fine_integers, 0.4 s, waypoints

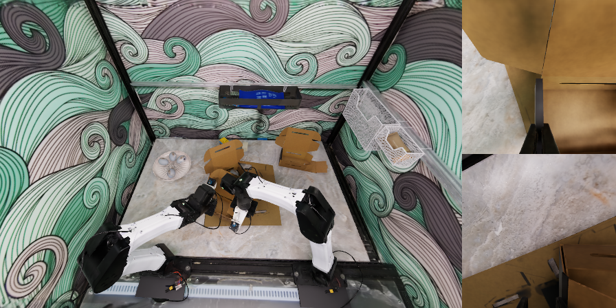R 213 -5 71, -1 -3 -100, 37 93 -3, 28. L 264 151 83, 63 -18 -76, -33 -94 -5, 6. Camera -139 30 882, 65 4 -76, 5 -100 -1
21341,-496,7137,-5839,-30801,504,2837,26415,15054,8262,28375,-5082,10632,592

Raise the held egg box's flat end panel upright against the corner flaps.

21624,306,6096,-5901,-30745,214,1201,26441,14108,8844,27890,-5039,10598,32
